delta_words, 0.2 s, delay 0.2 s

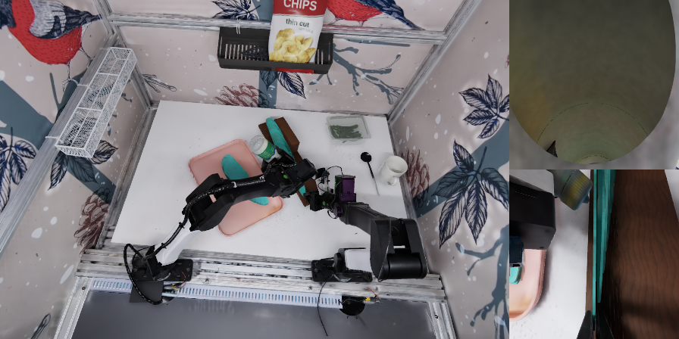R 219 933 423, -54 67 51, 84 37 40, 2. L 80 831 543, -29 31 91, -68 61 -42, 62. Camera 969, 2 87 50, 100 -2 0

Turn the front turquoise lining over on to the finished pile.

R right 1 up 9 tipaway 0 close 2 L right 0 tipaway 0 close 41
